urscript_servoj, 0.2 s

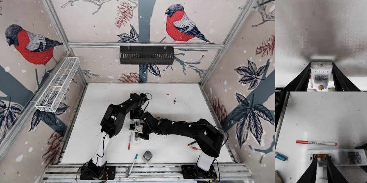R joints 52 105 60 -11 -21 -29, 216 74 47, 1 63 -78, 100 -3 -1, 19. L joints -32 130 103 -68 4 -32, 342 74 15, -12 1 -99, -2 -100 -1, 49. Camera -99 85 884, 64 -2 -76, -1 -100 2
servoj([0.9069, 1.8392, 1.0548, -0.1991, -0.3702, -0.5132]) # right
rq_move(202) # right
servoj([-0.5545, 2.2699, 1.7980, -1.1820, 0.0654, -0.5522]) # left
rq_move(118) # left

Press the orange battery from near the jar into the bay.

servoj([0.9092, 1.8583, 1.0257, -0.1578, -0.3682, -0.5101]) # right
rq_move(203) # right
servoj([-0.5556, 2.2736, 1.7906, -1.1359, 0.0769, -0.5611]) # left
rq_move(239) # left
